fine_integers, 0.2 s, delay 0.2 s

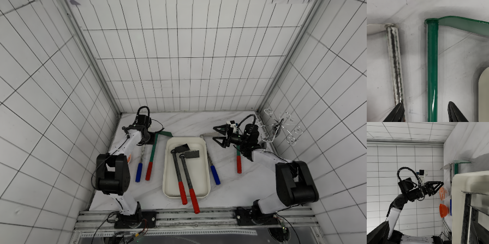R 372 -122 216, 40 91 -11, -3 -11 -99, 91. L 406 269 107, 37 -2 -93, -7 -100 0, 49. Camera -106 59 896, 64 -1 -77, -2 -100 -1
37164,-12189,21632,-16594,3327,-3285,9118,40567,26873,10681,30745,-1094,5902,4894

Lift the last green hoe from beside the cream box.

37167,-12188,21641,-16595,3334,-3280,9214,41581,25210,9301,30474,-1441,6482,5028
